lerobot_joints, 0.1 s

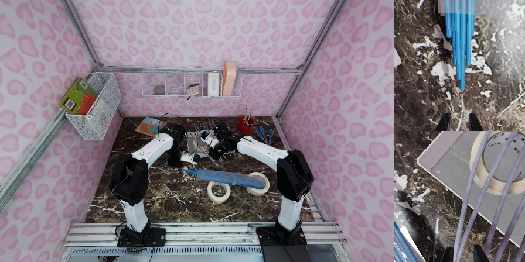R joints 35 111 85 -37 -9 -12, 375 -16 109, 28 38 -88, 76 -65 -4, 19. L joints -22 105 82 -65 8 76, 309 150 100, -3 -14 -99, -99 15 1, 19. Camera -104 70 871, 64 -1 -77, -1 -100 0
{"right_j1.pos": 34.6, "right_j2.pos": 110.5, "right_j3.pos": 85.1, "right_j4.pos": -37.2, "right_j5.pos": -8.6, "right_j6.pos": -12.5, "right_grip.pos": 20, "left_j1.pos": -22.0, "left_j2.pos": 105.1, "left_j3.pos": 81.8, "left_j4.pos": -64.7, "left_j5.pos": 8.0, "left_j6.pos": 76.0, "left_grip.pos": 20}

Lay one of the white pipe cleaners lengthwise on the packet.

{"right_j1.pos": 37.2, "right_j2.pos": 119.7, "right_j3.pos": 98.1, "right_j4.pos": -38.7, "right_j5.pos": -1.5, "right_j6.pos": -2.3, "right_grip.pos": 21, "left_j1.pos": -22.0, "left_j2.pos": 105.1, "left_j3.pos": 81.8, "left_j4.pos": -64.7, "left_j5.pos": 8.0, "left_j6.pos": 76.0, "left_grip.pos": 20}
